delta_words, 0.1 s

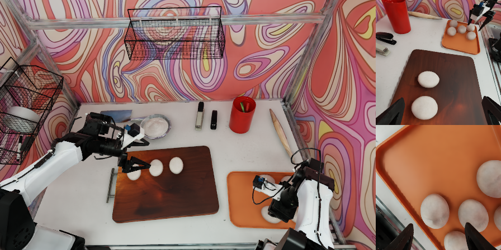R 273 770 261, -17 98 13, 55 -1 84, 69. L -172 655 405, 86 50 8, 16 -13 -98, 98. Camera 854, -3 78 63, 100 4 0

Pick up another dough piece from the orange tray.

R down 7 near 8 ccw 5 tipleft 2 open 1 L right 0 close 1
